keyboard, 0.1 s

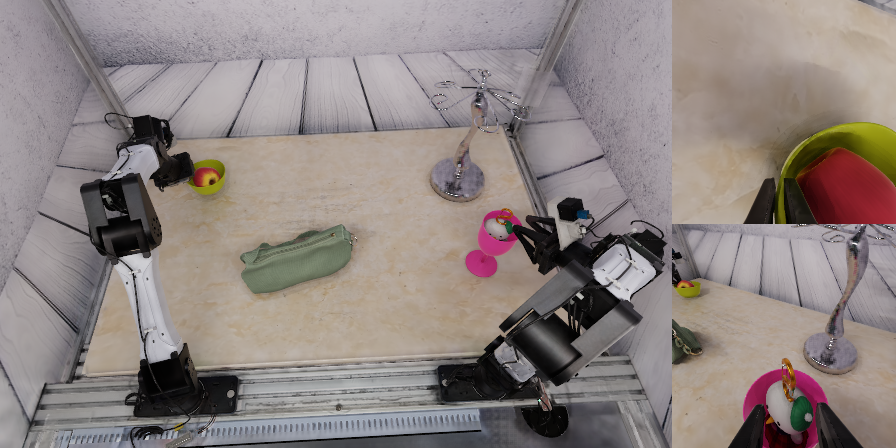R 364 679 452, -54 24 81, 83 -2 56, 32. L -428 839 736, 5 87 49, 96 -18 22, 5. Camera 892, -2 83 56, 100 2 0

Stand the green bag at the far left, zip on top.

R> a6 r11 w8 q2 z4 L> r1 s10 x5
